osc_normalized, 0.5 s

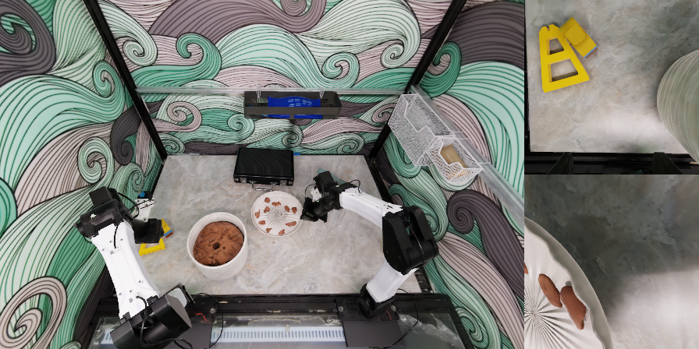R 316 -120 81, 10 46 -88, -23 -85 -47, 2. L 180 395 230, 33 -2 -94, 1 -100 2, 55. Camera -131 60 885, 64 -2 -77, -1 -100 1

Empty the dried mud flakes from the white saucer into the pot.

[-0.002, -0.003, -0.001, -0.003, 0.007, 0.005, 1.00, 0.000, 0.000, 0.000, 0.000, 0.000, 0.000, -0.19]
